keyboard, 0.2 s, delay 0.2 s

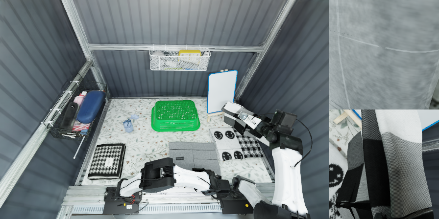R 460 571 414, 7 58 81, 50 -73 47, 9. L 188 836 226, -3 83 55, -1 55 -83, 47. Camera 864, 1 76 65, 100 -1 0

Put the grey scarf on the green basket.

R> x9 L> d1 r2 x11
